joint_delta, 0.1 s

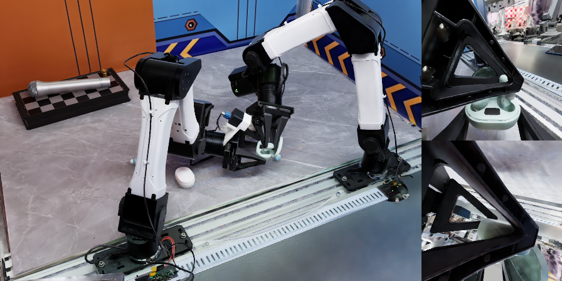R joints 40 107 70 -83 -48 30, 101 -53 109, -72 37 -58, -21 -92 -33, 19. L joints -44 118 37 53 80 34, 125 -46 67, -57 -82 -8, -81 58 -11, 58. Camera -623 446 790, 71 -34 -61, -42 -91 0

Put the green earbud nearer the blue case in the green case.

R503507497527518510495 L500500500500500500489
